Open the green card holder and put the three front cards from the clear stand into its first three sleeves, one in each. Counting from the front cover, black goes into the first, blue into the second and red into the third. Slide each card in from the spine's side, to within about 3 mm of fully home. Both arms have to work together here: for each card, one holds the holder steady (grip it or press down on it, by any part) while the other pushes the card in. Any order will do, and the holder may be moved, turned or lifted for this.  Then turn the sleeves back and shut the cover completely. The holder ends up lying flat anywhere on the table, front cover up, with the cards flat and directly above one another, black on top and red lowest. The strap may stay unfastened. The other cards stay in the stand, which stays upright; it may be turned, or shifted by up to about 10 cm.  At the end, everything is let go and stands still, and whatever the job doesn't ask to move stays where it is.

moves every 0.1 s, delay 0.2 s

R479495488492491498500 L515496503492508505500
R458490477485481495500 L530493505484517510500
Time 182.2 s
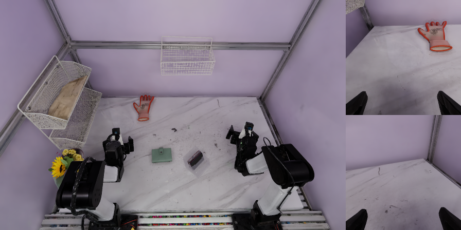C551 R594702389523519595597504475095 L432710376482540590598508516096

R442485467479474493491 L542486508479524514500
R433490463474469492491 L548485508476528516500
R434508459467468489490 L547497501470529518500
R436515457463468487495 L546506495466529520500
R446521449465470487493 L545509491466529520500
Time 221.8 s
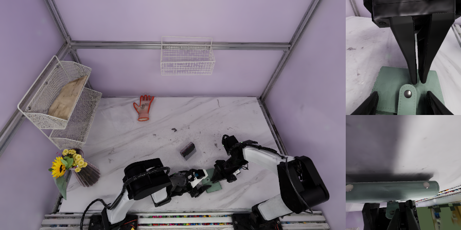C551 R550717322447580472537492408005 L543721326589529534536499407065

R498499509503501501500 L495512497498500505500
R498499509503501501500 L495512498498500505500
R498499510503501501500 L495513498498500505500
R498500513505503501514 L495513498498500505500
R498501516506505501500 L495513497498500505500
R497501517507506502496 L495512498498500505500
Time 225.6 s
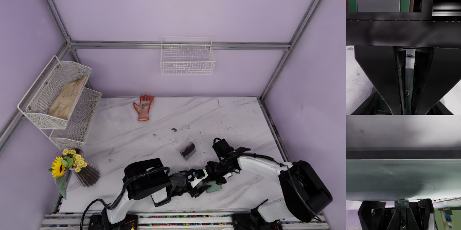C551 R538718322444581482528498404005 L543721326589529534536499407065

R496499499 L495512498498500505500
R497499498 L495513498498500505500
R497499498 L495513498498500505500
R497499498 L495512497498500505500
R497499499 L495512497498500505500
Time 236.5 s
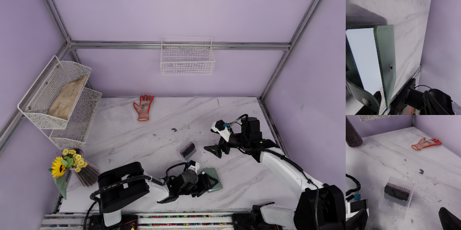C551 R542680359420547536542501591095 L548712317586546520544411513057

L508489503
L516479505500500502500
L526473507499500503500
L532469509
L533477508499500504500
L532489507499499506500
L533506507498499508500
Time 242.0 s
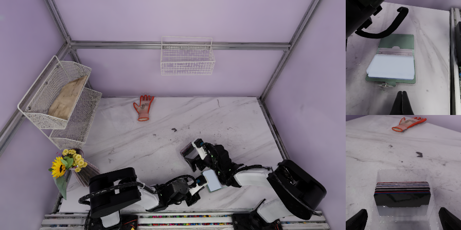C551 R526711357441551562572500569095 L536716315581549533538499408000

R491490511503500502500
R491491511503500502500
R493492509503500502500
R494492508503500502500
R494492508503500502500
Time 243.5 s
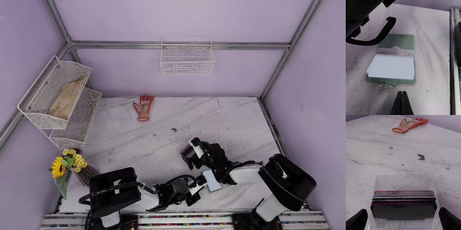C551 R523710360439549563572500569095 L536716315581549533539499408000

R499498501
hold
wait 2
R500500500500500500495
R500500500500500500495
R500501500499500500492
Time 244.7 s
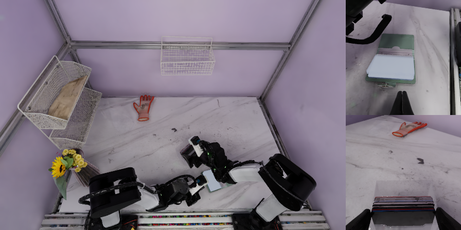C551 R522709361439547564572500569085 L536716315581549533539499408000

R500501500499500500506
hold
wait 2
R500498500
R500495500
R498489502
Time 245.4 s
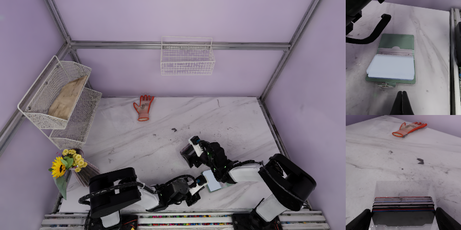C551 R522709361439547564572500569085 L536716315581549533539499408000

R497483503
R498483502
R499486500
R501493498
R502497497
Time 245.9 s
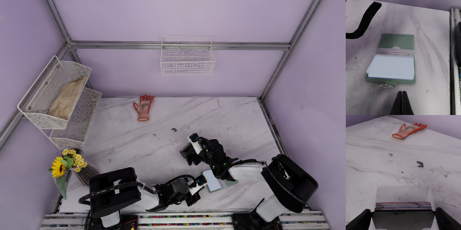C551 R521705363439548564572500569085 L536716315581549533539499408000

R501496498
R501496498
R501496498
R501496499
R501498499
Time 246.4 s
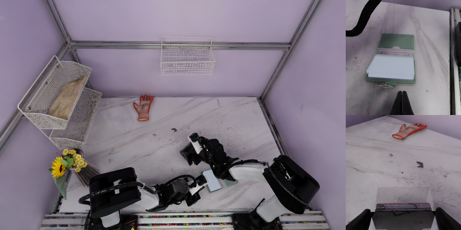C551 R521705363440548563572500569085 L536716315581549533539499408000

hold
R501502499
R501502499
R501502499
R501502499
R501502499
R501502499
R501502499
R501502499
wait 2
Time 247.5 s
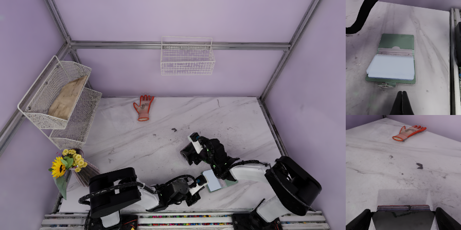C551 R521704362439548563572500569085 L536716315581549533539499408000

hold
R495487505
R491473509
R498470508496507501500
R506471505492514503500
R521487497485522503500
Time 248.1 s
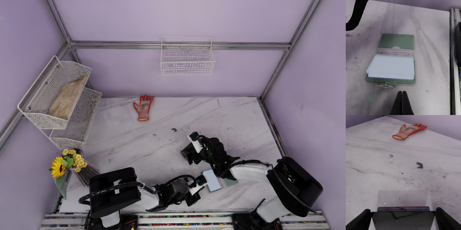C551 R520700364440548564573501568085 L536716315581549533539499408000

R532501493480528503500
R538506492477531503500
R540505492477533504500
R540503492477534504500
R540502491477535504500
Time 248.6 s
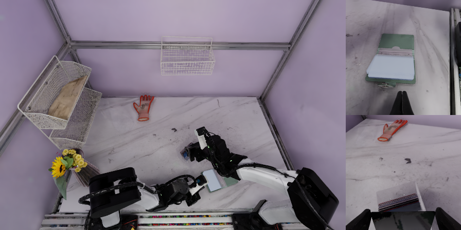C551 R530697360457560568589517542085 L536716315581549533539499408000

R541503490477535504500
R542503489477535504500
R544505487477536503500
R545505486477536503500
R544508484477536503500
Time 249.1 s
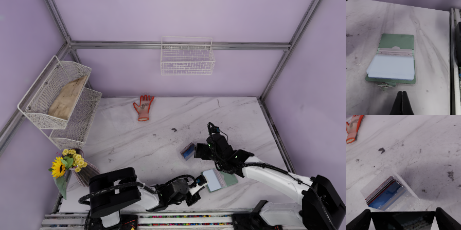C551 R542698356477576561596529499085 L536716315581549533539499408000

R543512481476536503500
R540516478476535503500
R538521476476534503500
R535524473475533503500 L511501502500499500500
R533525472474533503500 L522503505500497500500
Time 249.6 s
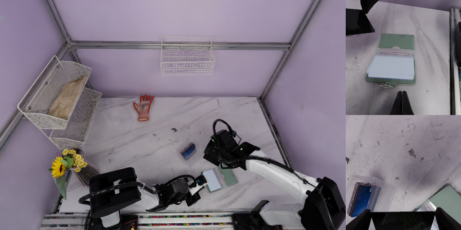C551 R556701350495589545583529452085 L536716315581549533539499408000

R531524472474533504500 L530506507500495501500
R530524471475533504500 L530514506499494503500
R529523471475532504500 L520521505498493504500
R529524469474532504500 L512525505498494505500
R523527471478524503500 L502529503498495505500
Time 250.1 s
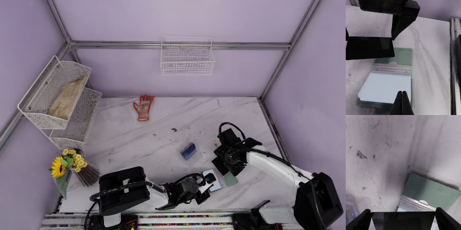C551 R568710342502598520553516417085 L549713317582544537541499409000

R516528474482517501500 L498530502499497505500
R507527479487509500500 L497528501499498503500
R502525487491505500500 L498526500
R499519492494502499500 L499519500
R497513494496501499500 L498514500
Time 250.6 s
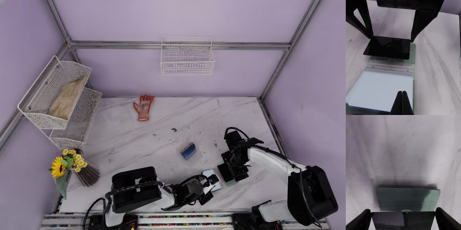C551 R573719335500600502533502406085 L550721318579547538544499410000

R498507495497501499500 L497511500
R499505494496501499500 L497510500
R502505493496500498500 L496511499
R503505493495500498500 L496512499499499503500
R503504492495500498500 L496511499
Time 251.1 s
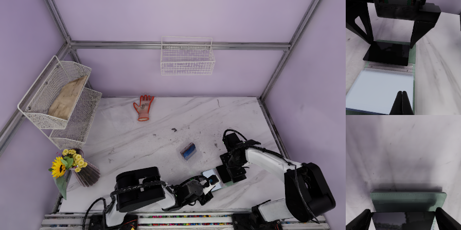C551 R572721336499600503531503405085 L550721318580546539544499410000

R503504492495500498500 L496510499
R503504492495500498500 L496509499
R503502493496500498500 L496509499
R502501494497500498500 L496509498499500503500
R501500496 L496509498499500503500
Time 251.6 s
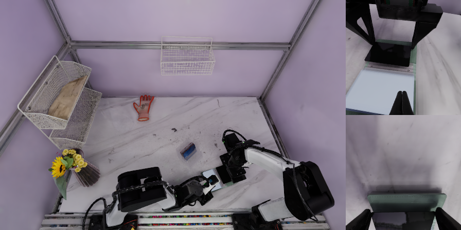C551 R572722335500600500531500405085 L550722318580546539545499411000

R501500498 L496508498499500503500
L496508498499500503500
L496508498499500503500
L496508498499500503500
L496508498499500503500
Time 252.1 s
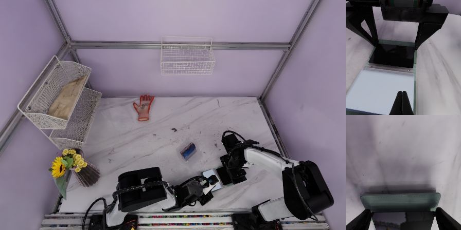C551 R572722334501600498531498405085 L550722318580546540545499411000

L496508498499500503500
L496508498499500503500
L496508499499500503500
L496508498499500503500
L496508499499501503500
L497507499499501503500
L497507499499500503500
L497507499500500503500
L497506500
L497506499
L497506499
L497506499
L498506499
L498506499
L498505499
L498506499
L498506499
L498505499
R499501501 L498507499
R497502501500499501500 L498507499
R496503501 L498508499
R495504501 L498509499
R494503500 L498509499499500503500
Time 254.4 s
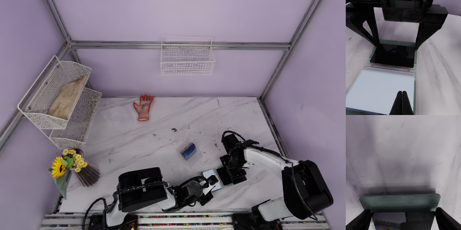C551 R573723334502600498531498405085 L550722318580545540546499411000

R493502499 L497509499499500503500
R493502498 L497509500499500503500
R493502498 L497509499499500503500
R495502498 L497509500499500504500
R496501499 L497509500499500504500
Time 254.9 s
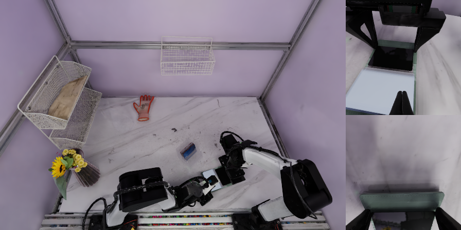C551 R571723334502600499532498405085 L550722318580544541546499411000

R497501499 L497509500499500504500
R497501499 L497509500499500504500
R498501499 L497509500499500504500
R498501499 L497509499499500504500
R498501499 L497509499499500504500
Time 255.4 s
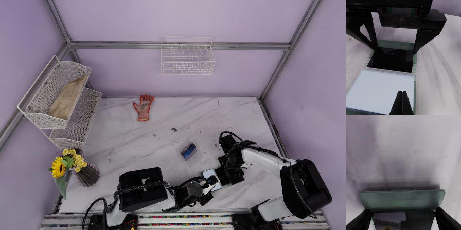C551 R570723333502600499531498405085 L550722318580544541546499411000

R498501499 L497509500499500504500
L497509500499500504500
L497509499499500504500
R500501498 L497509500499500504500
R500501498 L497509500499500504500
L497509500499500504500
L497509499499500504500
